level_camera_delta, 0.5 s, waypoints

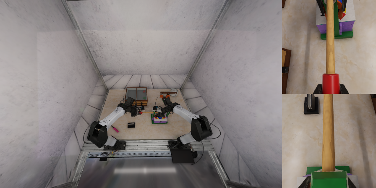R 146 769 379, -71 70 0, 0 0 100, 41. L -14 735 378, 65 75 12, 1 15 -99, 20. Camera 902, 0 76 65, 100 0 0

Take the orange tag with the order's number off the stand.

R500500500500500500519 L500500500500500500488
